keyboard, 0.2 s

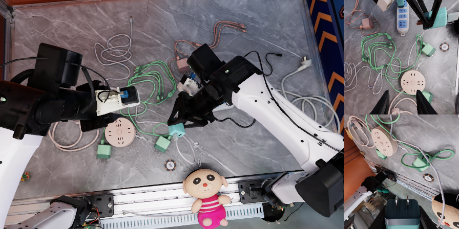R 17 607 89, -60 70 -40, 79 60 -13, 39. L -137 537 116, 44 89 14, 18 7 -98, 38. Camera 768, 0 98 18, 100 0 0

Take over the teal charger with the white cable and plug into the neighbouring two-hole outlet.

R> a3 r10 w3 k5 e7 j2 x39 L> d10 r12 s20 i7 q1 l3 z4
